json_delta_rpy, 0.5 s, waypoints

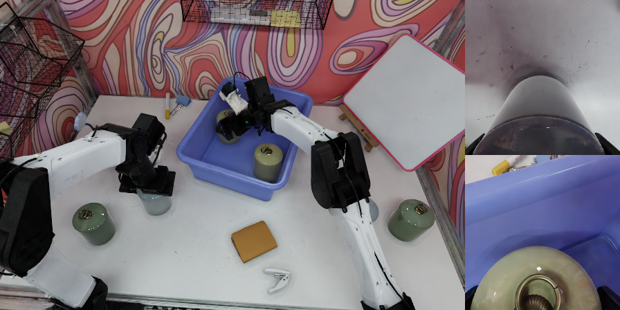R 564 46 73, 49 58 -65, 76 -65 0, 93. L 294 232 67, 16 -1 -99, -5 -100 0, 80. Camera -123 -3 736, 64 4 -77, 6 -100 0

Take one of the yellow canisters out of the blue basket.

{"right": {"position": {"x": -0.5, "y": 1.3, "z": 12.5}, "rotation": {"roll": 0.0, "pitch": 0.1, "yaw": 0.1}, "grip": 0.71}, "left": {"position": {"x": -0.9, "y": 0.2, "z": -3.0}, "rotation": {"roll": 0.3, "pitch": 0.4, "yaw": 0.0}, "grip": 0.71}}
